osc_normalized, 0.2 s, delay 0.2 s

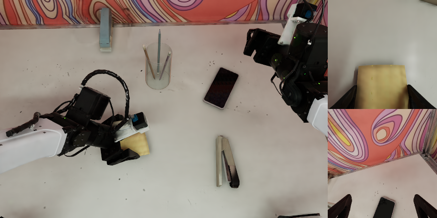R 457 -293 233, 93 -1 -37, -11 -96 -25, 92. L 255 58 34, 8 -64 -76, -98 -20 7, 72. Camera 0 5 723, 47 -5 -88, -3 -100 4

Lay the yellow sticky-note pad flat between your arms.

[0.000, 0.000, 0.000, 0.000, 0.000, 0.000, -1.00, -0.028, -0.032, -0.076, -0.010, -0.007, -0.027, -0.55]
